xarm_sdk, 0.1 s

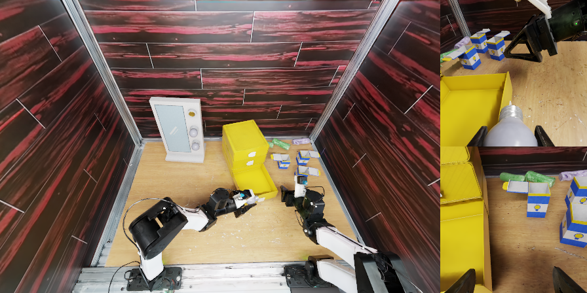R 332 -281 118, 92 7 -39, 6 -100 -5, 68. L 269 -88 128, 34 -91 -25, -94 -31 -14, 42. Camera -76 60 882, 66 -2 -75, -2 -100 1
right.set_servo_cartesian([332.2, -280.6, 117.6, -172.7, -66.8, -3.3])
right.set_gripper_position(662)
left.set_servo_cartesian([269.2, -88.4, 127.7, -151.4, -73.3, -99.1])
left.set_gripper_position(405)

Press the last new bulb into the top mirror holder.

right.set_servo_cartesian([313.4, -253.7, 104.2, -173.1, -61.2, -1.4])
right.set_gripper_position(659)
left.set_servo_cartesian([291.7, -54.8, 148.0, -145.5, -72.0, -99.1])
left.set_gripper_position(333)
